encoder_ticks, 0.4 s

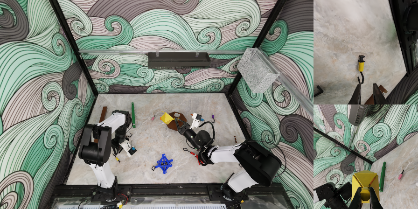R joints 40 90 24 70 5 58, 328 -48 206, 82 57 9, 37 -38 -85, 12. L joints -10 102 66 -82 -9 112, 197 296 68, -43 24 -87, -72 50 49, 20. Camera -135 75 876, 65 -1 -76, -1 -100 1
2503,3072,2326,2848,2104,2713,12,1936,3213,2800,1114,1946,3320,20

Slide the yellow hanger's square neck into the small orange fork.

2494,3071,2321,2897,2093,2748,0,1936,3213,2800,1113,1946,3318,21
